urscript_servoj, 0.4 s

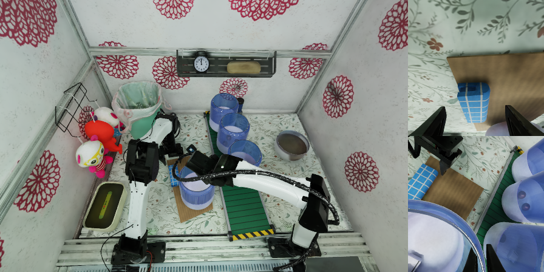R joints 62 105 93 -56 32 11, 280 31 201, 65 5 -76, 54 -73 42, 9. L joints -13 137 116 -84 6 -21, 385 199 55, -27 -5 -96, 15 -99 0, 70. Camera -113 80 888, 62 -4 -78, -4 -100 2
servoj([1.0773, 1.8363, 1.6210, -0.9688, 0.5585, 0.1895]) # right
rq_move(231) # right
servoj([-0.2270, 2.3830, 2.0164, -1.4689, 0.1039, -0.3730]) # left
rq_move(61) # left

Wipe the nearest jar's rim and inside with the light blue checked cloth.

servoj([1.0785, 1.8362, 1.5451, -0.8683, 0.5636, 0.2008]) # right
rq_move(255) # right
servoj([-0.2341, 2.3670, 1.8530, -1.3292, 0.1100, -0.3830]) # left
rq_move(63) # left
